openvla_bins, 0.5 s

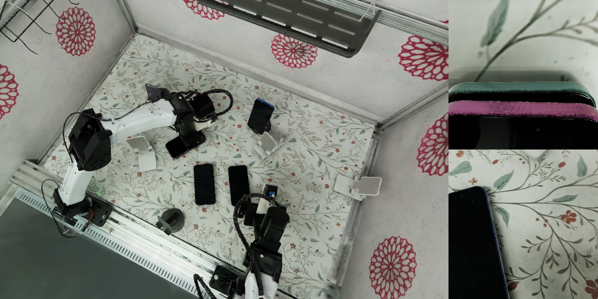R 117 169 758, 4 -44 90, 98 18 4, 92. L -129 -43 886, -2 32 95, 54 80 -26, 76. Camera 853, 0 -30 -95

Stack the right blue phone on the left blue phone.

123 91 124 138 141 138 253 128 123 113 128 129 127 255
